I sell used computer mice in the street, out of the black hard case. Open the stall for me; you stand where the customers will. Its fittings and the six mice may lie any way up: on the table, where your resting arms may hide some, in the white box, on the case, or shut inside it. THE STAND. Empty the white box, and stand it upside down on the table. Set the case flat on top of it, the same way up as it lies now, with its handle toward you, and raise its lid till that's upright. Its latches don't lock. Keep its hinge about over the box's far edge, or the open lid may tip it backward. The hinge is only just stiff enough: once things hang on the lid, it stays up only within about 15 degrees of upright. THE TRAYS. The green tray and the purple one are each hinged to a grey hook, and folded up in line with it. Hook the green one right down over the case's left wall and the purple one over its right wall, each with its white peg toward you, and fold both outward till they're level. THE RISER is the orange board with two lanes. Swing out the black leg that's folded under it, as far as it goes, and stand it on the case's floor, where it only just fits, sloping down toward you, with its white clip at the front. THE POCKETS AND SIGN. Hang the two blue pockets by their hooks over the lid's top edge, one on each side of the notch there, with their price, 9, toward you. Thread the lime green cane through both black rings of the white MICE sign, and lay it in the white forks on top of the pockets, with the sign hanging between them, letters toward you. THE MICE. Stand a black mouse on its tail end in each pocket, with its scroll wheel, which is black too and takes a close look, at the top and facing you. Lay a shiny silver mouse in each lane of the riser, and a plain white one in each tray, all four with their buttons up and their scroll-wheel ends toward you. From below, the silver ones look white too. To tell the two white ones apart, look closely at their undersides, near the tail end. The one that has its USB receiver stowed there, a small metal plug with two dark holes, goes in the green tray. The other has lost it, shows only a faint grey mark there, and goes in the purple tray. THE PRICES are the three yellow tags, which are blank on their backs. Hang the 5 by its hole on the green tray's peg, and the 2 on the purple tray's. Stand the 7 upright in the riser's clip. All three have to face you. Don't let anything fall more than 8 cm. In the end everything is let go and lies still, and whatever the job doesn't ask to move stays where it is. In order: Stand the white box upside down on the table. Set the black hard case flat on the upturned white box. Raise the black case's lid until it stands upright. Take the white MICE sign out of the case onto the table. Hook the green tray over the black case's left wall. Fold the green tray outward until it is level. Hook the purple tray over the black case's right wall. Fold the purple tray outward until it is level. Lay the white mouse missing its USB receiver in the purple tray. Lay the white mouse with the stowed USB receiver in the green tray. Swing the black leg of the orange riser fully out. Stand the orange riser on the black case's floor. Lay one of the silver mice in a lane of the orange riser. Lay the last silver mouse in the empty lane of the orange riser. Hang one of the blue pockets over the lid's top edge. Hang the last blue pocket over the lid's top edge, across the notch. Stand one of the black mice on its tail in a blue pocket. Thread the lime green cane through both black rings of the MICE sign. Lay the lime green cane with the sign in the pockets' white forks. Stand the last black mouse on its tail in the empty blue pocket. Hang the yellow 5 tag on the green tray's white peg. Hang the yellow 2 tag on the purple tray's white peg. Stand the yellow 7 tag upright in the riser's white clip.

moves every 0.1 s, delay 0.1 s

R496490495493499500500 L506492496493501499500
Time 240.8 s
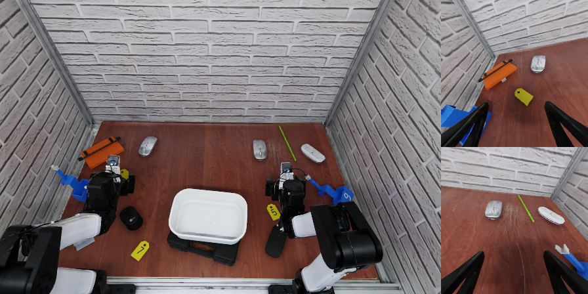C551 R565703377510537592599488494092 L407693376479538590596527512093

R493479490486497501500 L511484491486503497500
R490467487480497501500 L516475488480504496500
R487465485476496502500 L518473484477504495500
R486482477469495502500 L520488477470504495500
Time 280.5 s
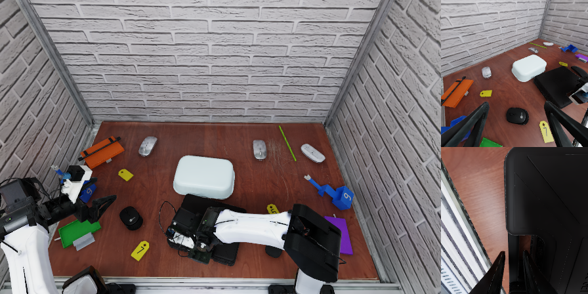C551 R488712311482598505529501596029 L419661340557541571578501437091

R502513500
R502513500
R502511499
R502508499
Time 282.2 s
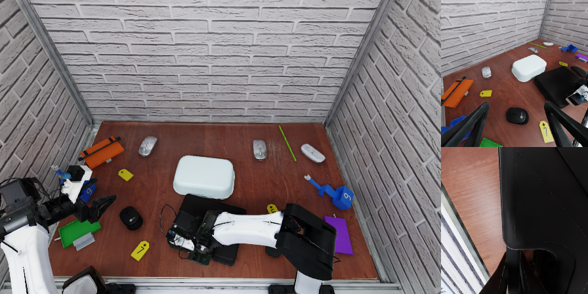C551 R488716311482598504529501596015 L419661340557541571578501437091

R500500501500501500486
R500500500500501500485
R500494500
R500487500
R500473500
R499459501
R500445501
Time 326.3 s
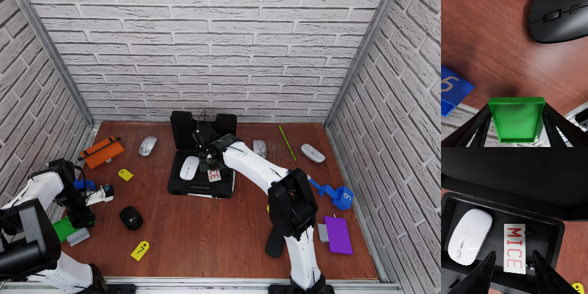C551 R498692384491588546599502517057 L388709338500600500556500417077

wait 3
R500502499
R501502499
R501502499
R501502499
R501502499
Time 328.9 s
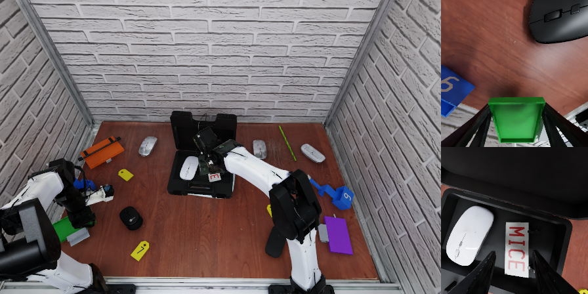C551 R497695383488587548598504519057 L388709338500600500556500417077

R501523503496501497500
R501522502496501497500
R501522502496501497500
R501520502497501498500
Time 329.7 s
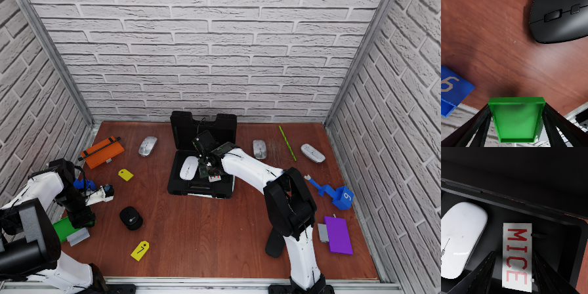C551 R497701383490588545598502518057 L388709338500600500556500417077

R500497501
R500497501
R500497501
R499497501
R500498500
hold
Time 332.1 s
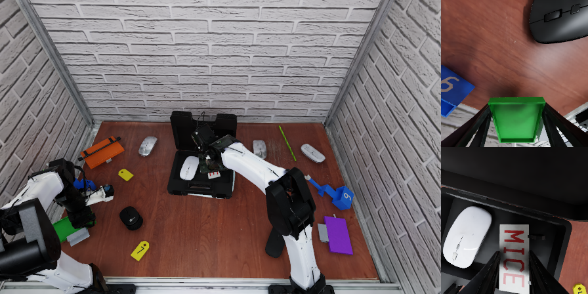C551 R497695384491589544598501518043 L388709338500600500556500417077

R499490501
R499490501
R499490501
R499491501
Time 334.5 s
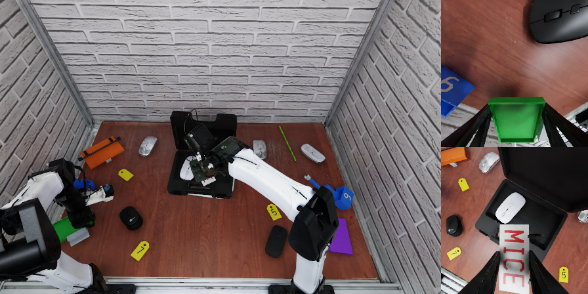C551 R490673363476587543589503545043 L388709338500600500556500417077

R490515457498482498500
R486516462499482500500
R485521467501483502500
R485526467500484502500
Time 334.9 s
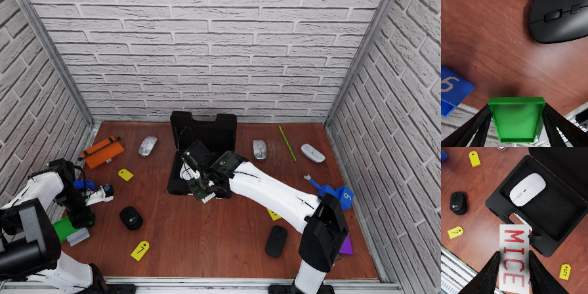C551 R488679350472589535580501560043 L388709338500600500556500417077

R485531468500484502500
R483530471501485503500
R484531474501486503500
R484532475502486504500
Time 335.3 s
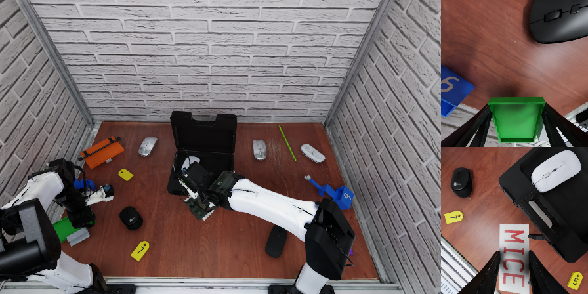C551 R486690340470590530571500570043 L388709338500600500556500417077

R484532476502487504500
R484532476501487504500
R483532477501488505500
R484533479501488505500
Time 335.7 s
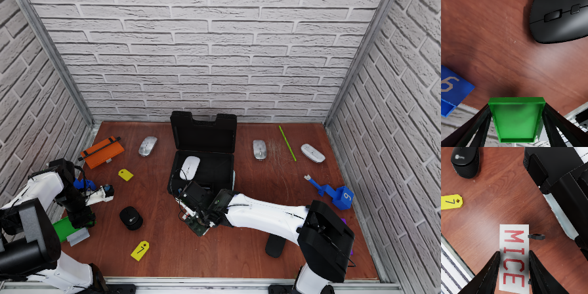C551 R484701332466590527563500578043 L388709338500600500556500417077

R486534480501489504500
R488529484500491502500
R489528489500493502500
R492527492499495501500
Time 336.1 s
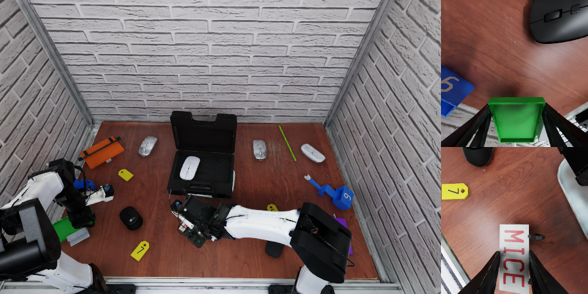C551 R481708327461589525556501583043 L388709338500600500556500417077

R496527492499496500500
R497525492498496499500
R497522492499496499500
R498520493498496499500
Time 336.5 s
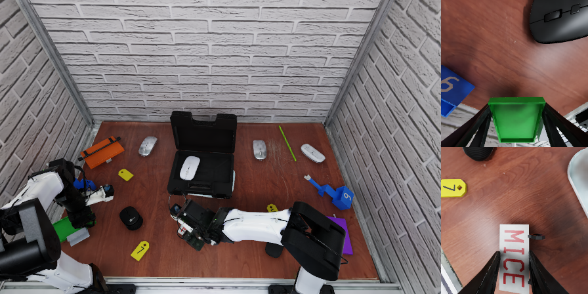C551 R480713327460588525555501584043 L388709338500600500556500417077

R500520492498497499500
R501521493498497499500
R501523493498497498500
R501521493498497498500
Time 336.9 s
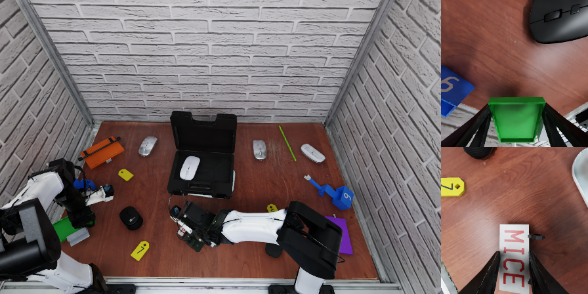C551 R479715327459588525554501584043 L388709338500600500556500417077

R501518493498497498500
R502514492498497498500
R502513492498497498500
R502513492498497498500
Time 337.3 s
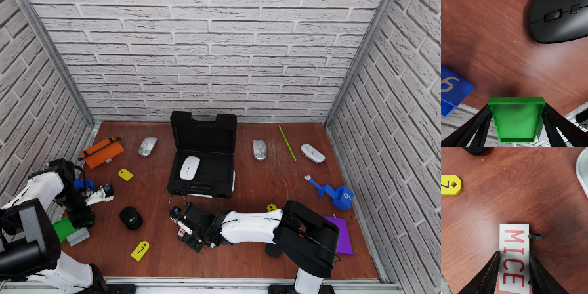C551 R479717327459588525554501584043 L388709338500600500556500417077

R502512493498498498500
R501508495
R500503498
hold
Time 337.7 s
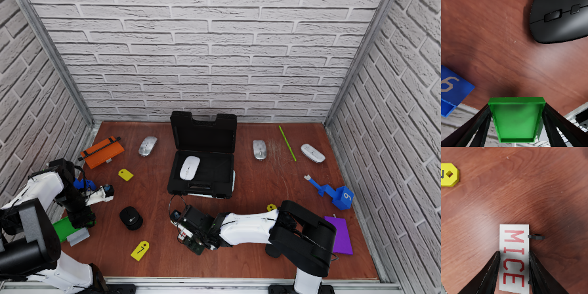C551 R479720325460589523552501585043 L388709338500600500556500417077

hold
hold
R501501500499500500515
R501501500499500500515
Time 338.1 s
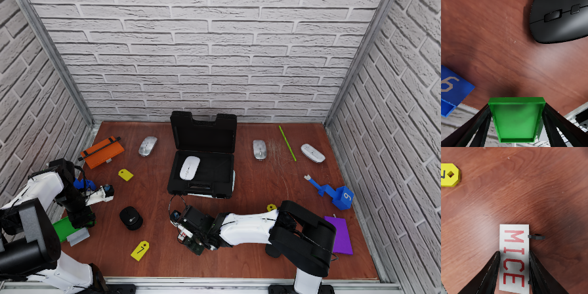C551 R479720325459588523552502586045 L388709338500600500556500417077

R501501500499500500511
hold
hold
hold
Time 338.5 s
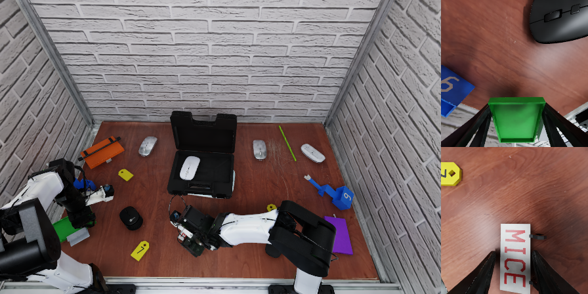C551 R479720324459589522551503586057 L388709338500600500556500417077

R504492499 L511497503498493498490
R508485496 L521494506496486496490
R512471493503499497500 L530491509495480495490
R514457491507498496500 L534490507494476494490
R507459494513496493500 L535490504492473493490
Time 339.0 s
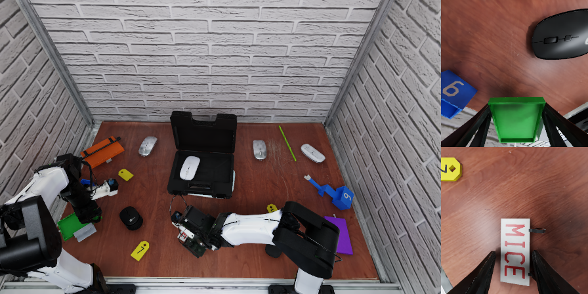C551 R482718323461590521551502586057 L393707342502600500563498422077

R500467497517494490500 L534490502491471493490
R496476503520494488500 L534491502491471493490
R497480506522494486500 L535490502491470493490
R497483508523495485474 L535490502490471493490
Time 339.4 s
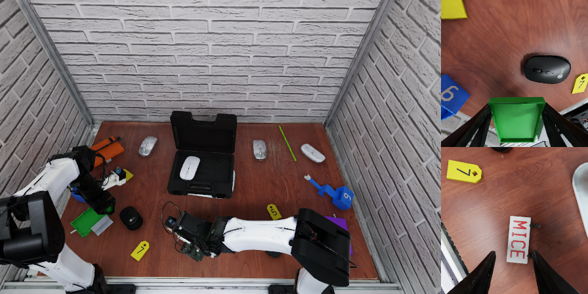C551 R481709320465589531543486589057 L403704346508600496579491439077

R497485508524494485474 L535490503490471493490
R497484508524494485485 L535490503490471493490
R496482508524494486500 L535490502490471493490
R494480509524495486500 L534490502490471493490
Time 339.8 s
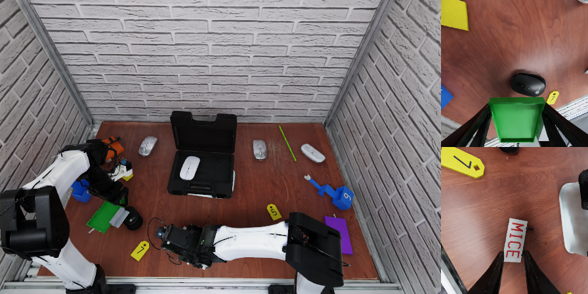C551 R479708320474585545532463588032 L414701349516599493590483460077

R494479509525495486500 L534489503490471493490
R494478509525495486500 L534489504490471493490
R495478509525494486500 L535489504490471494490
R494477509525494486500 L535490505490472494490
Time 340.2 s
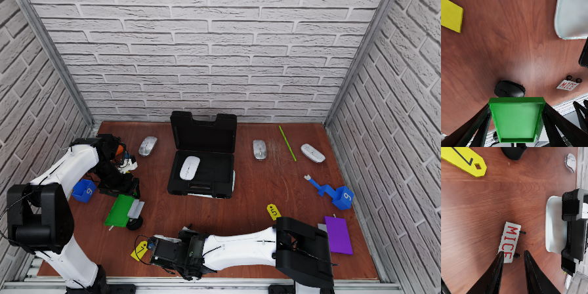C551 R476705320480578560518443580032 L424698353524597493596475484077

R494476508525494486500 L535490505490472494490
R492475507526494486500 L534490506490472493490
R492475507526494487500 L533490506490472493490
R491474507526494487500 L533489507490472493490
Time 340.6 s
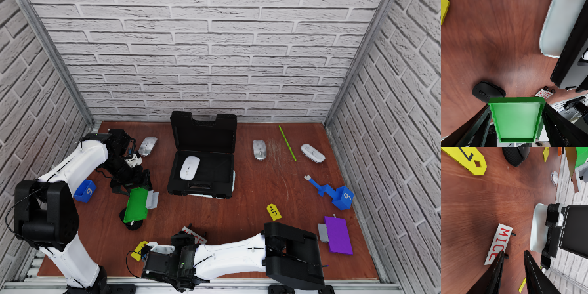C551 R473702320483566573502426568032 L435695356531595493595470509077

R490473507526494487500 L534489508490472493490
R486471507526494488500 L535489510491472494490
R484469506526494489500 L535489511492472494490
R483469506526494489500 L524493509494479495490
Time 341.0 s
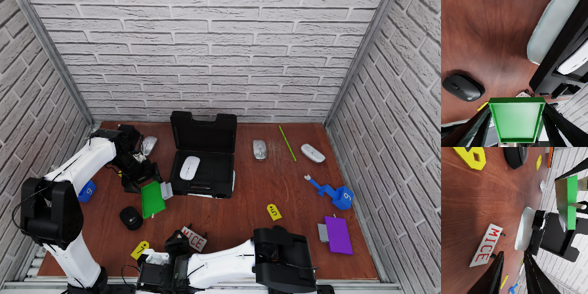C551 R471699321485553584485415551032 L445691358538592494588466533077

R483468506526493489500 L513496507496485496490
R481467506526493490500 L505499505497491498490
R483469505525494490500 L503500504498495499490
R488475504520497492500 L502500503499497499490
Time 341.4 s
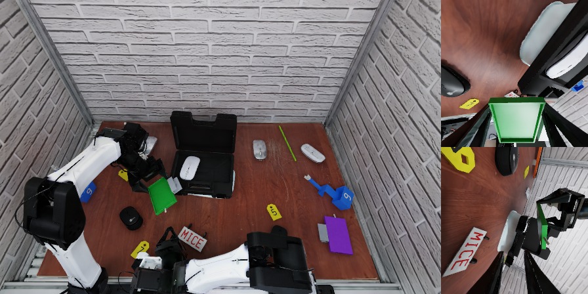C551 R465693322481536591471409530032 L450690359541591496582465546077

R489477503516499494500 L501500503
R490479503513500496500 L501500502
R492481502511500497500 L501500502
R493484502510500497500
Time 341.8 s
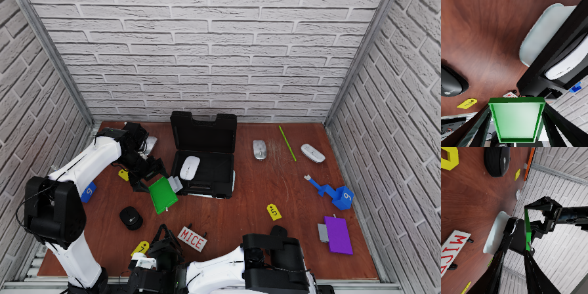C551 R461689323478525594463408516032 L450690360542591496581465548077

R494485502509500497500
R494485502509500498500
R495486502508501498500
R498488502507502500500
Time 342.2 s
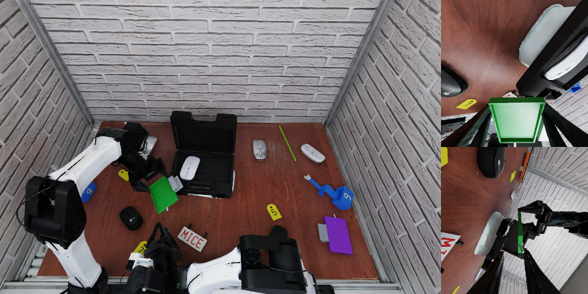C551 R458687323476520595459409509032 L451690360542591496580465548077

R500490502505503501500
R502492501503503501500
R503494501502503501500
R504495501502503501500
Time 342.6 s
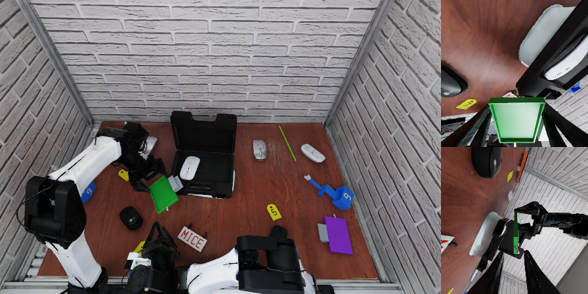C551 R457685323475517595458410505032 L451690360542591496580465548077

R504495501502503502500
R503495501502503502500
R502497500
hold
